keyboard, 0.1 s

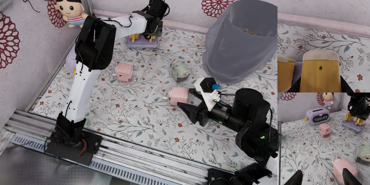R 150 509 291, -70 32 64, 67 0 74, 65. L 51 589 738, 6 67 74, 100 1 -9, 47. Camera 695, -2 85 53, 100 2 0

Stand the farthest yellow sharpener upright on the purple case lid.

L> x17
